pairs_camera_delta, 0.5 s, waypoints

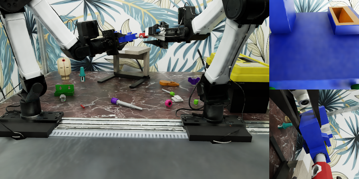R 51 -226 929, -88 -5 47, 2 -100 -6, 41. L -44 -219 934, 66 -35 67, -19 -93 -31, 26. Camera 354, 0 -95 -32

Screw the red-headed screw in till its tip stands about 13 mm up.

R: position x=+0 y=-6 z=+0 rotation rx=+0.8 ry=+0.1 rz=+0.3 grip=-5 | L: rotation rx=+0.0 ry=-0.1 rz=+0.0 grip=-26
